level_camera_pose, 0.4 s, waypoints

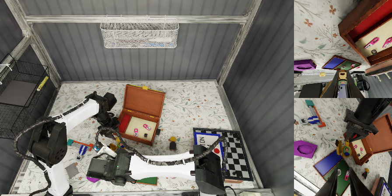R -126 723 278, -17 73 66, 63 -44 64, 29. L -160 792 395, 32 92 -24, 82 -14 55, 19. Camera 882, 0 77 63, 100 0 0
R468681320483573566563456564029 L460698349532592476582486555019

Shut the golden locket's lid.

R461679321479561576555443561027 L465698347536588471580487559000
